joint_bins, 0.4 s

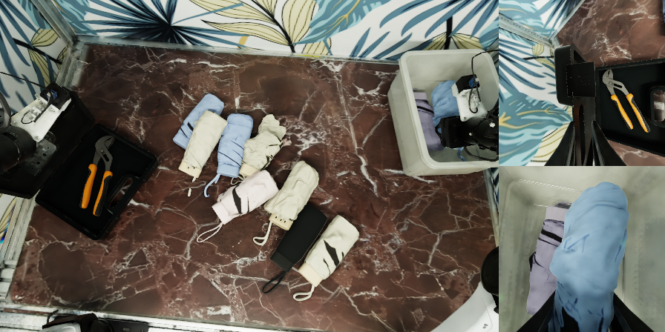R joints -18 125 102 -35 -7 -30, 528 -449 73, 50 -4 -86, 20 -97 16, 53. L joints 15 81 76 -47 -3 49, 366 412 219, 56 22 -80, -40 -78 -49, 21. Camera 149 4 764, 32 3 -95, 9 -100 0

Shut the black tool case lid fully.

127 135 122 142 127 127 38 87 98 72 163 87 107 54
